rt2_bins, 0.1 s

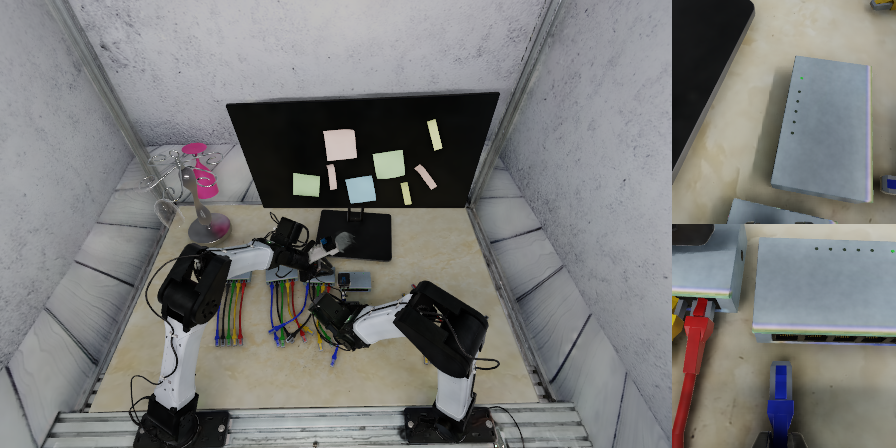R 300 -72 20, 71 -2 -70, -1 -100 1, 6. L 409 -28 56, 11 -77 -63, -99 -16 1, 14. Camera -146 -47 877, 67 -1 -74, -1 -100 -1

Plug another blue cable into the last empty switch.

0 128 128 128 128 128 128 255 128 128 128 128 128 128 214
